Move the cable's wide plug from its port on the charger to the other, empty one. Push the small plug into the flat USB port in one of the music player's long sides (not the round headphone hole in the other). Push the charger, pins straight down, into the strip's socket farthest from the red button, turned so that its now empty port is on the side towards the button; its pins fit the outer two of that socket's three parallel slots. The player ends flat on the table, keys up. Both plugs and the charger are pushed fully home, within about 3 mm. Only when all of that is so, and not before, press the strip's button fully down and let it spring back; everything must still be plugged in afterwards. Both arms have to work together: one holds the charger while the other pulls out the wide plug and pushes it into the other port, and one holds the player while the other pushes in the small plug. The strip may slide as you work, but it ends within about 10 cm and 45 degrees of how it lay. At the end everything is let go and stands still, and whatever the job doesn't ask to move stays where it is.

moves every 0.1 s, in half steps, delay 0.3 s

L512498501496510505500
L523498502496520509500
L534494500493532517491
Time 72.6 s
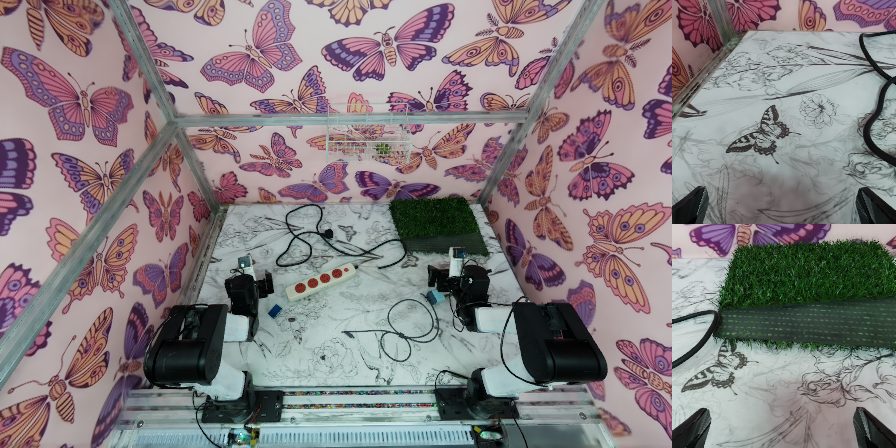C549 R592699377495542591600504504093 L430699371479542588598507520092

L544486500494540523491
L551478498493546527485
L557478497493548530490
L568478495492550529485
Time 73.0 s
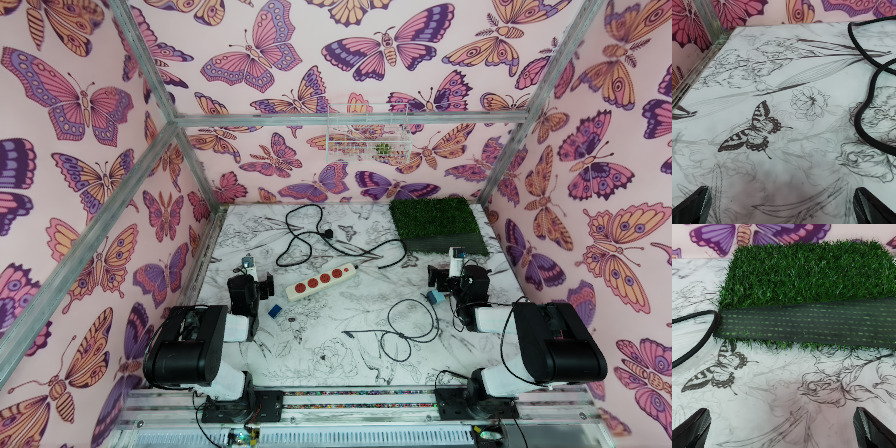C549 R592699377495542591600504504093 L433700370484544588599511512086

L574478497490552527490
L578476495488552526485
L579474493487552525490
L582480485485550524486
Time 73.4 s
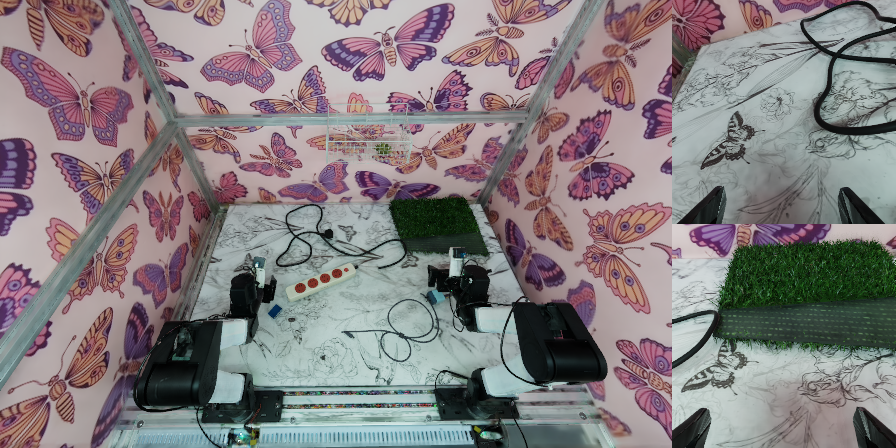C549 R592699377495542591600504504093 L440698369498547588597524490067

L582486478482550522491
L579492473482550522485
L577492469482550522490
L575492468482550522495
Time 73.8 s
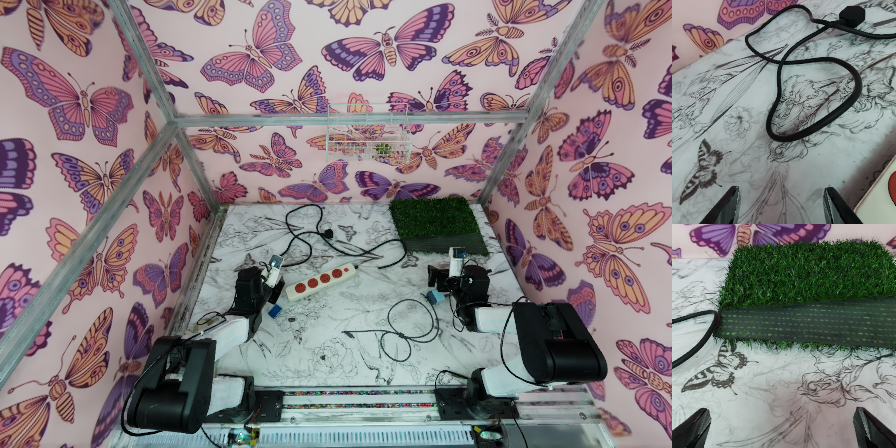C549 R592699377495542591600504504093 L452695368514553584588533465049

L575490465483550520500
L570492464482550519500
L569496463483550517500
L565500461483552517500
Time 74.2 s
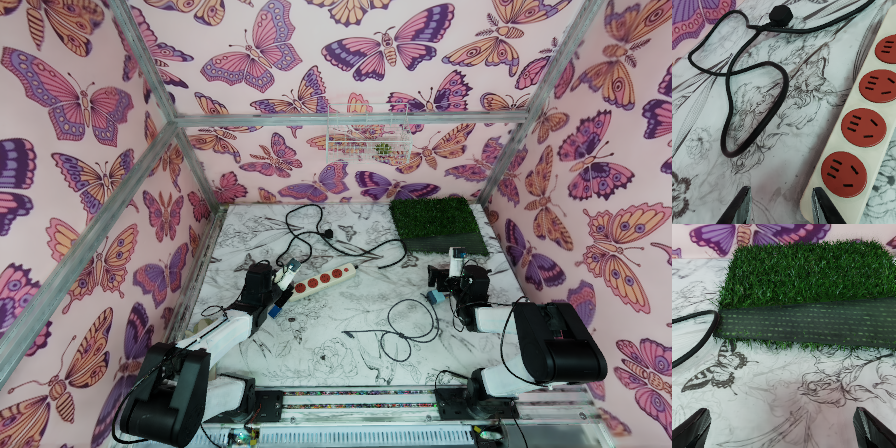C549 R592699377495542591600504504093 L464695364527563573573536442037

L565506458481552516500
L563514454478552516500
L563512454478552516500
L561512453479552515500
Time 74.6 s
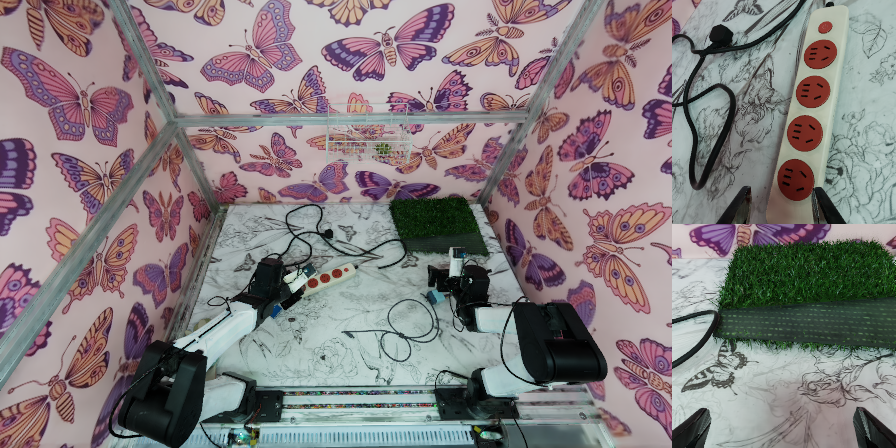C549 R592699377495542591600504504093 L474694359537571560554537424037

L558510451481552513500
L556512447481552513500
L557510445479552512500
L557510445480554510500
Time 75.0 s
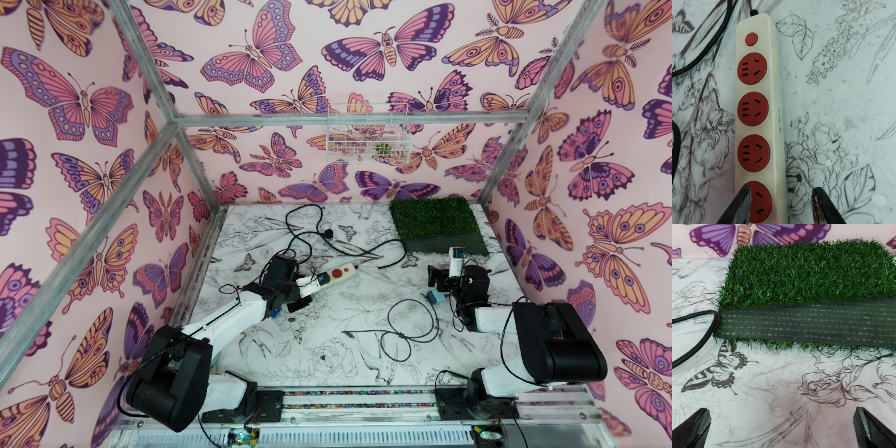C549 R592699377495542591600504504093 L483697353543580542530532410037

L555510444480554510500
L552510442479554509500
L552508439479552509500
L552508439477552508500
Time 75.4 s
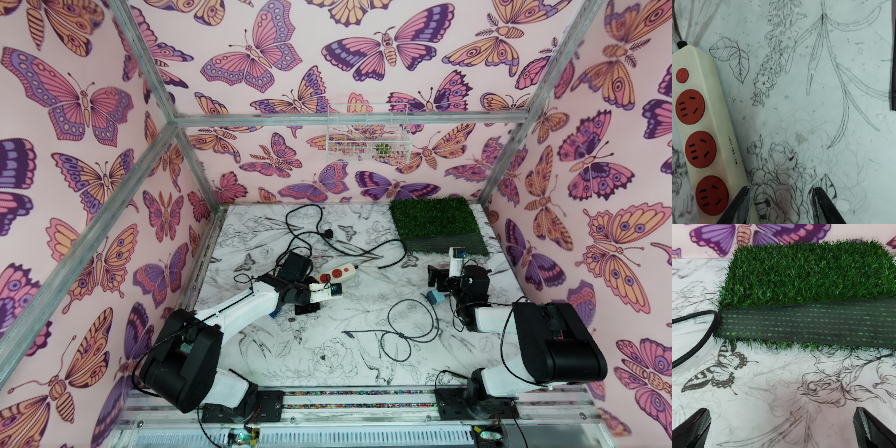C549 R592699377495542591600504504093 L491700346545586524505524403037

L549508436477552508500
L545508438477550508500
L538506441478544506500
L530504448480538503500
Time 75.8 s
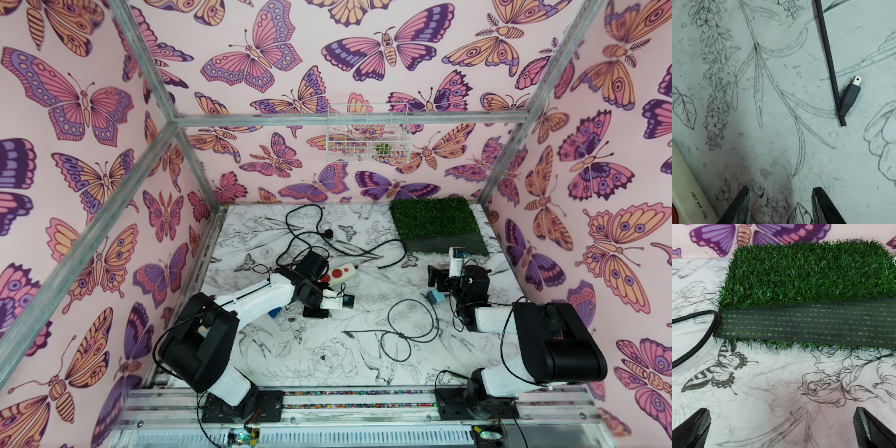C549 R592699377495542591600504504093 L499702339543590505479516403037

L518498459484526501500
L514498463484522501500
L516496467487520501500
L520496470487520501500
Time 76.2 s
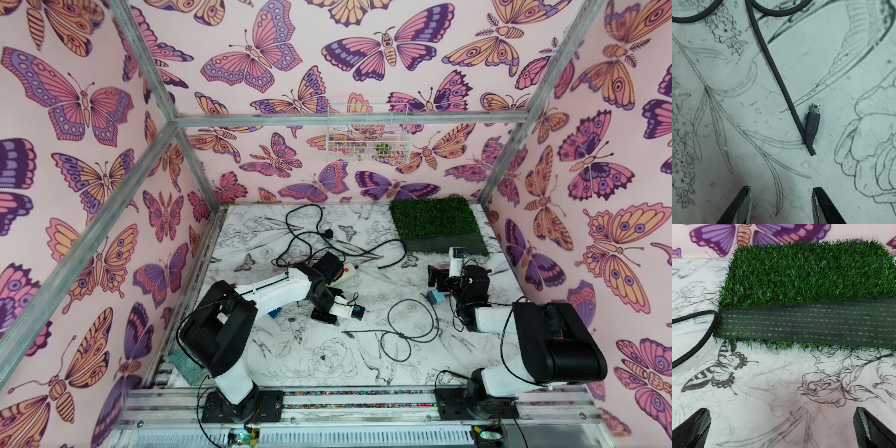C549 R592699377495542591600504504093 L505705333539592490459507409037

L518496469487520501500
L515496469486518499500
L515496469484518501500
L514496471484516501500
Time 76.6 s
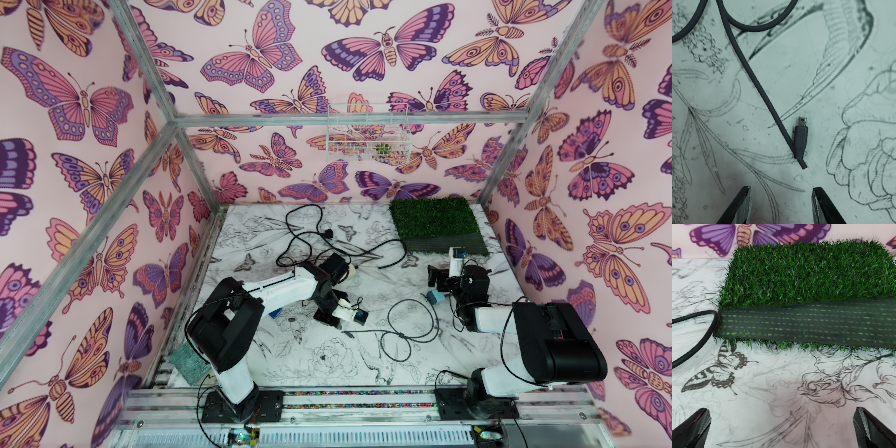C549 R592699377495542591600504504093 L507705331537592485452505413037

L512494474487512501500
L505492476488508499500
L502492480491506499500
L501492481491506499500
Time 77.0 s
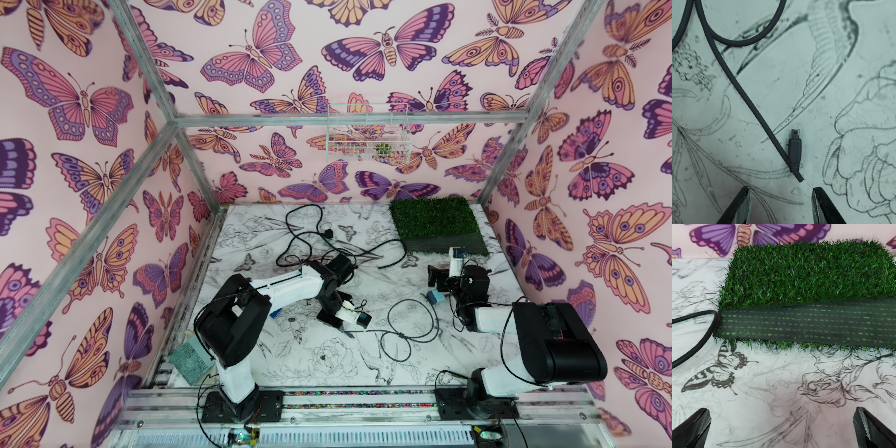C549 R592699377495542591600504504093 L509706329535592480446502416037

L503492482491504499500
L503492482491504499500
L503492485491504499500
L503494490494502498500
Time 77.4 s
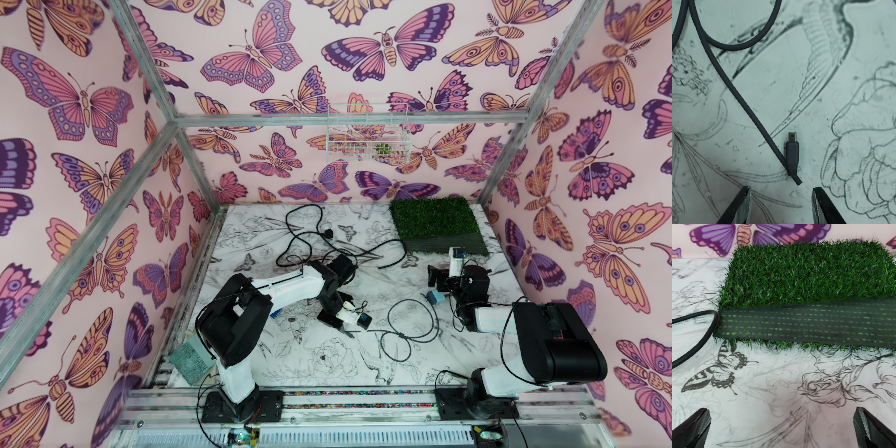C549 R592699377495542591600504504093 L509706329534592479445502417037

L502498494
hold
hold
hold
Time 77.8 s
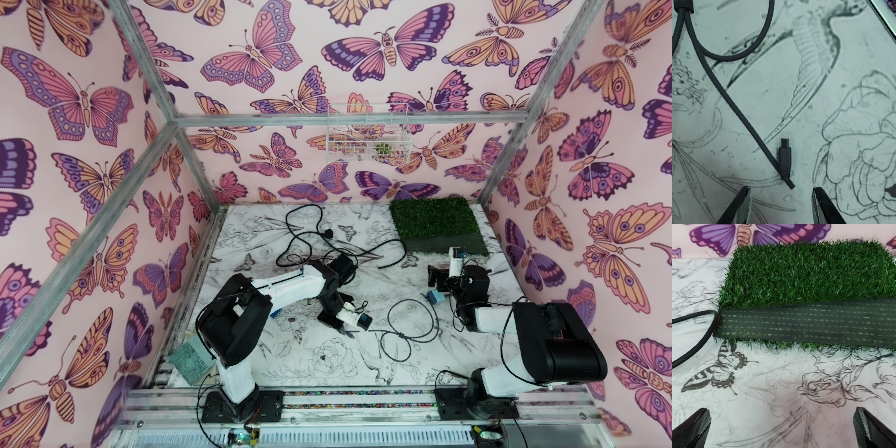C549 R592699377495542591600504504093 L510705327535591476443500418037

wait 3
L501516498502496501500
L504528498502492501500
L504538495502490501500
L502540497500488503500
L502530501502490501500
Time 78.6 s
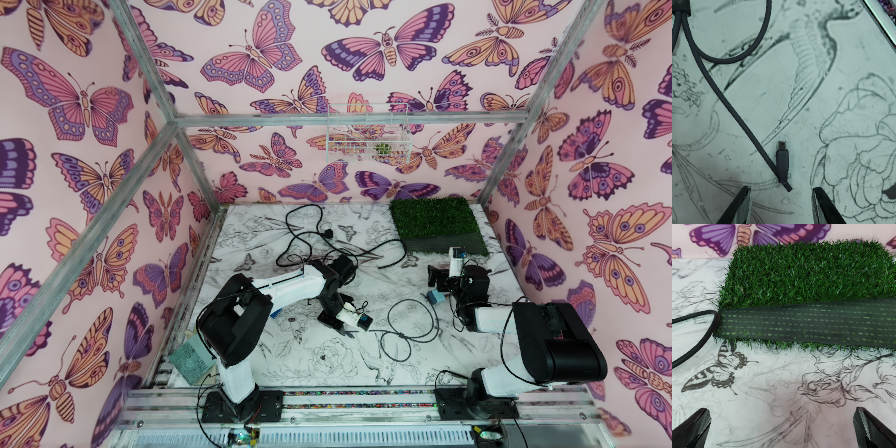C549 R592699377495542591600504504093 L510705326535590475443499418037

L501524506502492501500
L501522506502494501500
L500526503
L498528499
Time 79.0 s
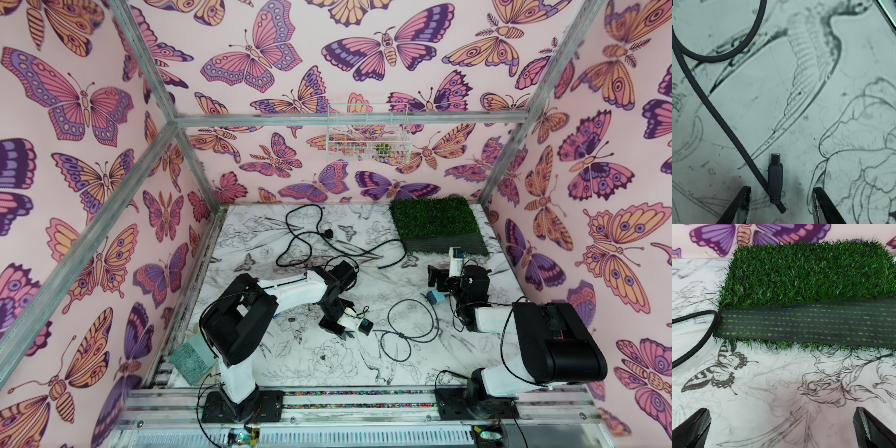C549 R592699377495542591600504504093 L511710325535590475445498416037

L497524498
L498520499
L497516500
L497514500502496501486
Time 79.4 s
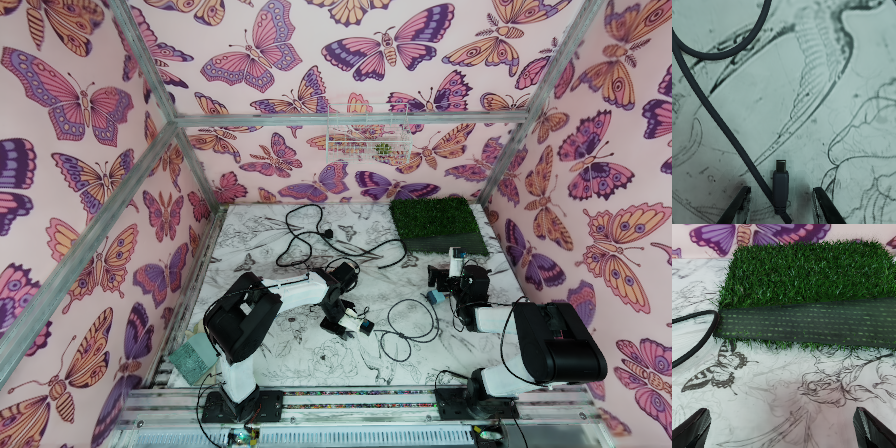C549 R592699377495542591600504504093 L511712325535590475446498416037

L493514500500496503486
L494512498500496503493
L493510500
L494510498
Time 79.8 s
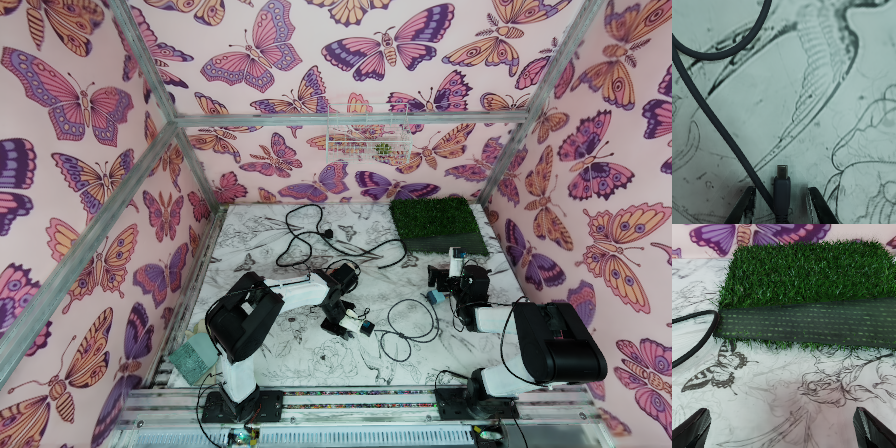C549 R592699377495542591600504504093 L512713325536590476446499416027

L494510498
L493508500
L494508501
L494508501500498503477
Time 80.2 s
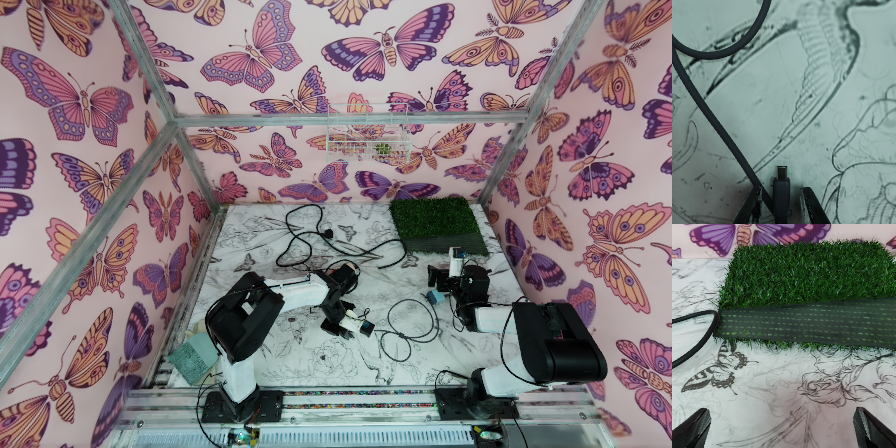C549 R592699377495542591600504504093 L512713325536590476446498416023

L494508501500498503477
L493508500500498503491
L492508497500498503491
L492508497499498504491
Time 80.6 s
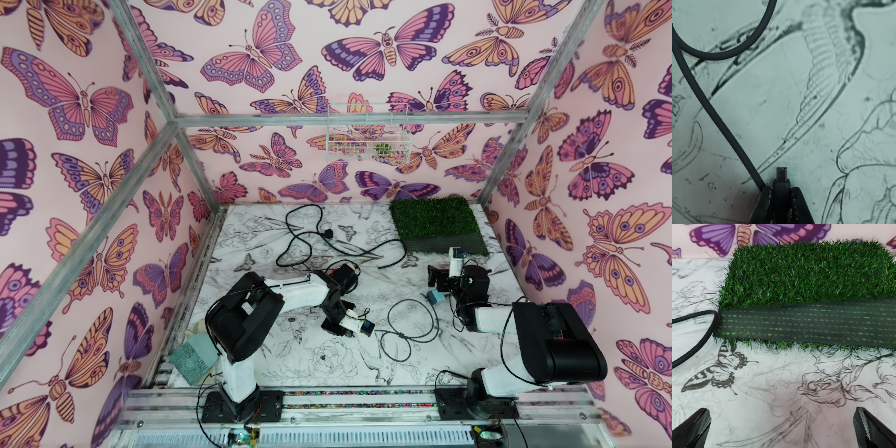C549 R592699377495542591600504504093 L512713325537590477447500415009

L491508496
L489508495
L491508496
L491508496
L491508496
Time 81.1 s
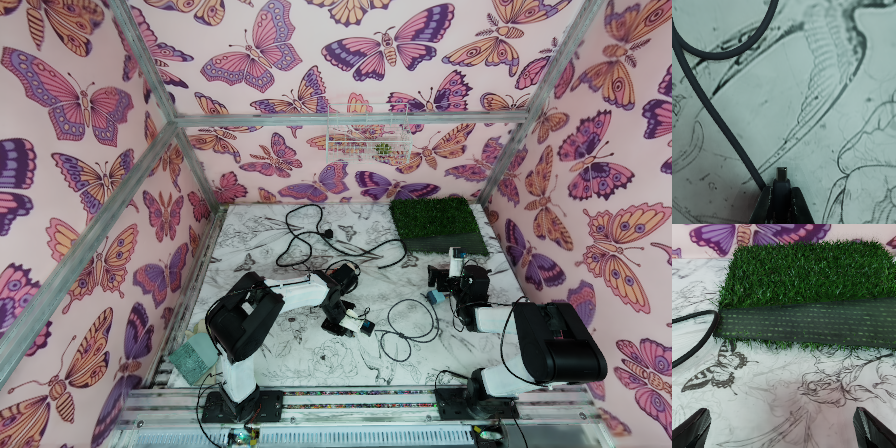C549 R592699377495542591600504504093 L512713326537590477447499415009

L491508496
L491508496
L491508496
L491494496499496504491
L492480497499494504491
L496480499501478506491
L496478502501464508491
L501476506501454508491
L507474515504448508491
L510476520506444505491
L512478521506442505491
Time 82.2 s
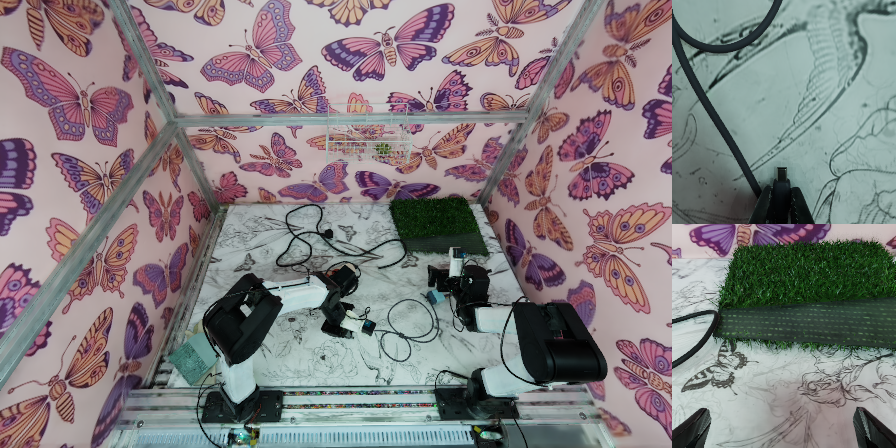C549 R592699377495542591600504504093 L511713324535591478456495410009

L511476523508440503491
L513474527509438501491
L513474527509438501491
L513476527509438501491
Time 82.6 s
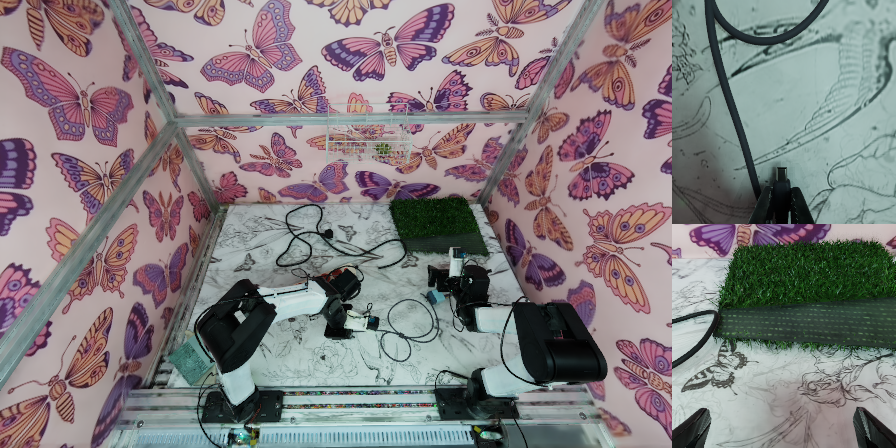C549 R592699377495542591600504504093 L512712324534593486479492402009

L511476525510438500491
L510476524510438500491
L507476525511438498491
L510474527512438497491
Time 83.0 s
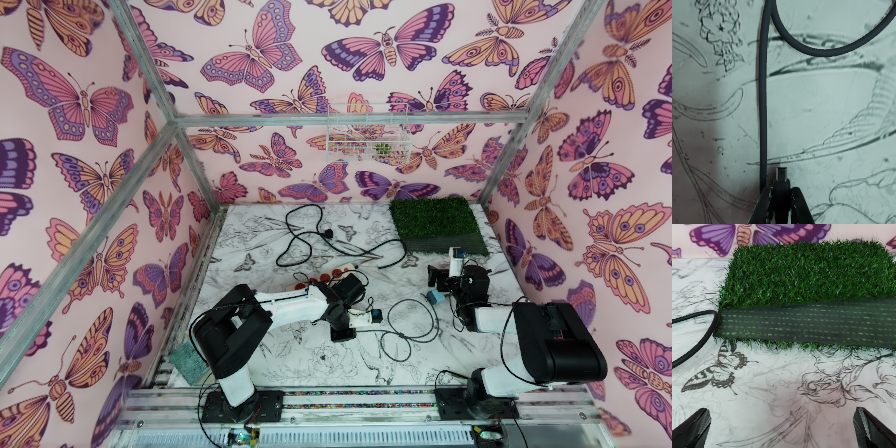C549 R592699377495542591600504504093 L513712325532595495507493401010

L507476527512438497491
L507476525512438497491
L506474526514436495491
L504474525514436495491
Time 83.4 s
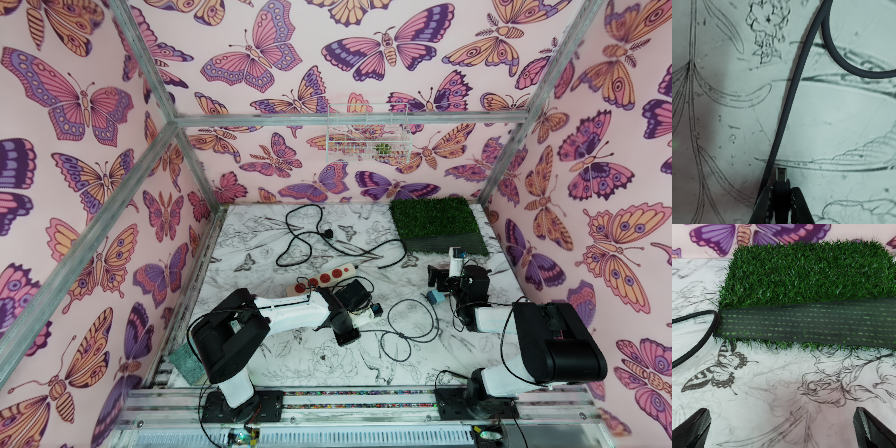C549 R592699377495542591600504504093 L514712325529596505533495406010

L502474524514436495491
L502474524515436493491
L502476524516436495491
L501476523516436495491
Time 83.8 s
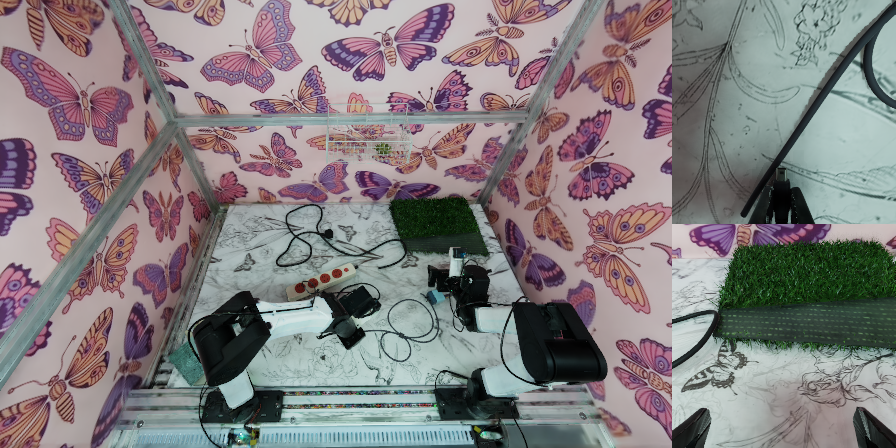C549 R592699377495542591600504504093 L514712325524596513558497418010

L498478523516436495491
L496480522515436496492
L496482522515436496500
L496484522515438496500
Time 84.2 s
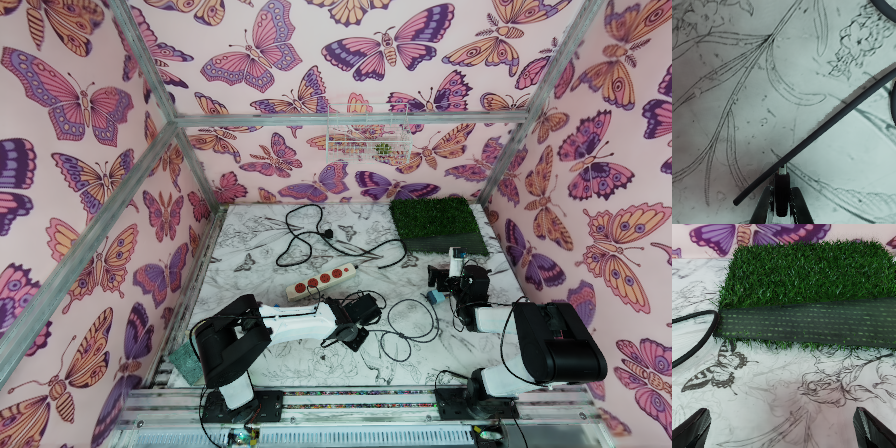C549 R592699377495542591600504504093 L514711325519596522578499437004

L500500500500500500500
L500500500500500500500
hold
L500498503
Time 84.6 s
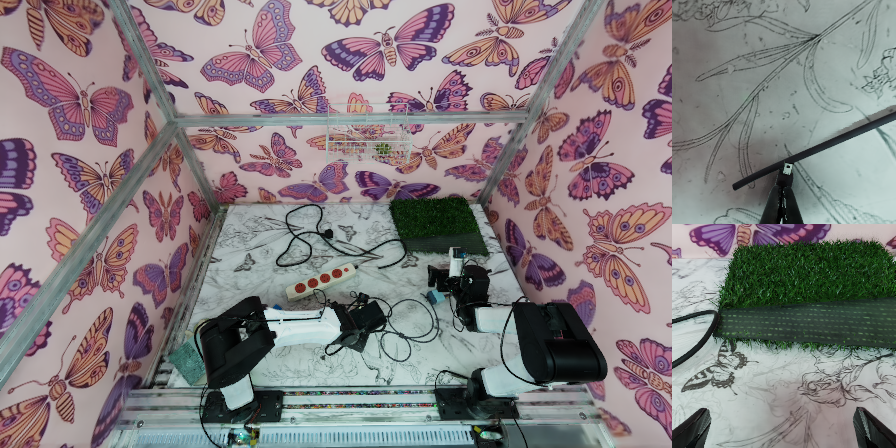C549 R592699377495542591600504504093 L513712325512595528591501459000

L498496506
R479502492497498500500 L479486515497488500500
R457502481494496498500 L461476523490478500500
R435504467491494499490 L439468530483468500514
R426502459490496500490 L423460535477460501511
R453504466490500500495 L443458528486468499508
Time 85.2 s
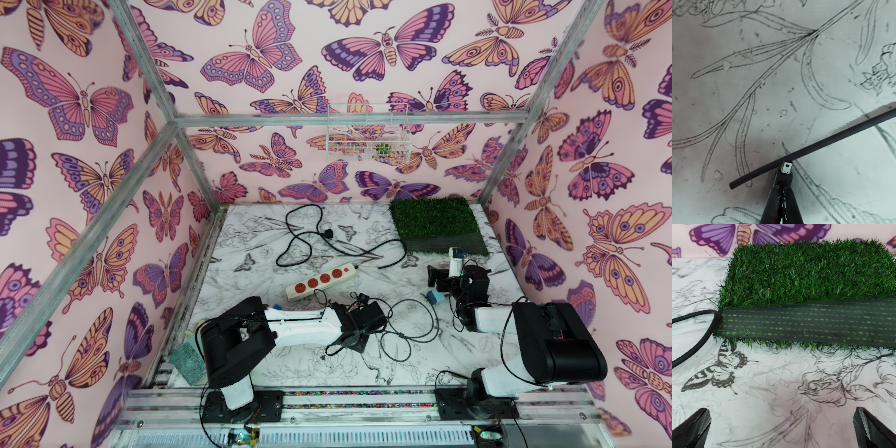C549 R591699376494543590600503505093 L513712324513596527591500458000

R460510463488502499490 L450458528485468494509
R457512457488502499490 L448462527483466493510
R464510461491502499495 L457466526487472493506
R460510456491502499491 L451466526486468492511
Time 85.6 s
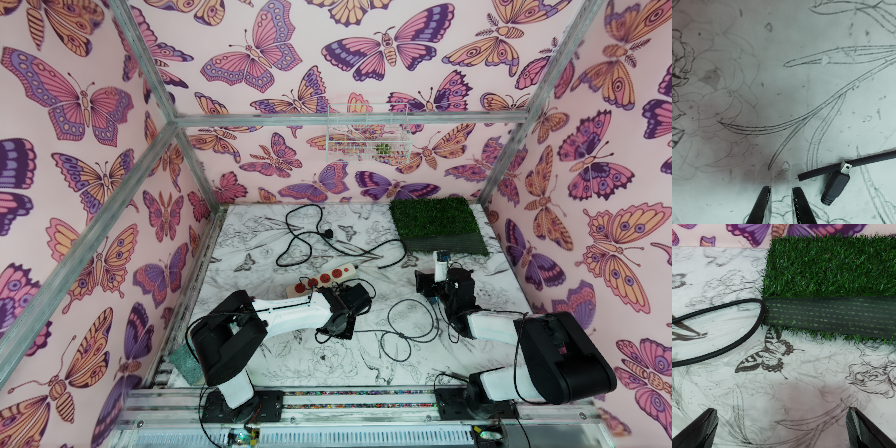C549 R579698372488546588599503512081 L502710328506599516597498476013

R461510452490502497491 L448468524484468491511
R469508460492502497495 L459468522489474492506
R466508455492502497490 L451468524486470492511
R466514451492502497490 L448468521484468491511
